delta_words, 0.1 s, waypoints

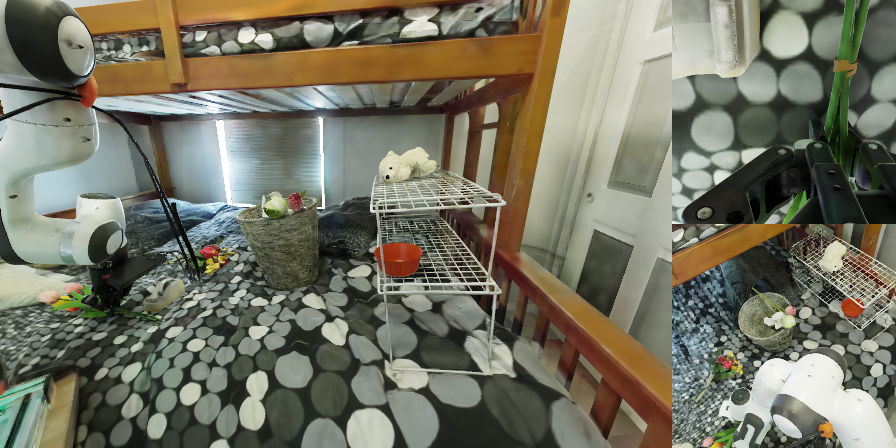R -632 450 645, -22 97 9, -19 5 -98, 15. Camera 476, 0 30 95, 100 1 0

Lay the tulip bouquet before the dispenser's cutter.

R left 2 up 2 away 1 tipaway 0 close 13
